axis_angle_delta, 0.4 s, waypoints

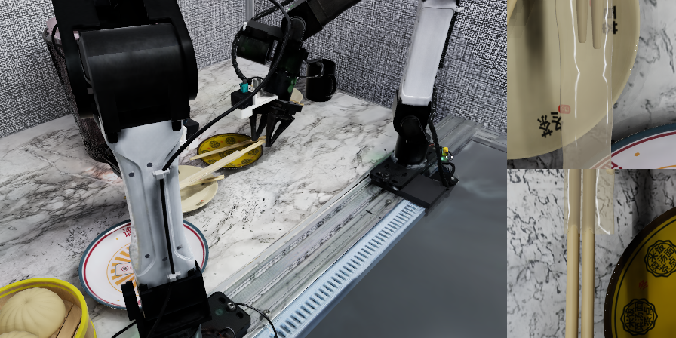R 231 -98 73, 1 42 -91, 100 -1 0, 33. L 231 168 74, -1 -25 -97, -100 1 1, 14. Camera -282 464 516, 57 -60 -57, -72 -69 0

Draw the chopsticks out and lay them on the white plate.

right position: -0.2 0.0 -0.2; rotation: -0.09 0.96 -0.27 0.7; gripper: 0.0
left position: 0.0 0.0 0.0; gripper: 0.8
